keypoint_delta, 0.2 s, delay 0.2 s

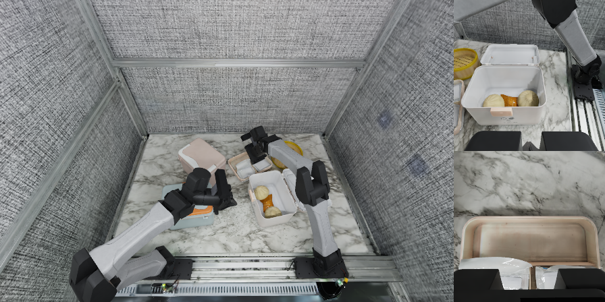R 145 835 602, -24 88 41, 87 0 50, 17. L 27 682 302, 89 43 16, 18 -2 -98, 0. Camera 900, 0 77 63, 100 0 0

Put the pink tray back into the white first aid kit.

R503527494501504492509504495 L500500500500500500500500500
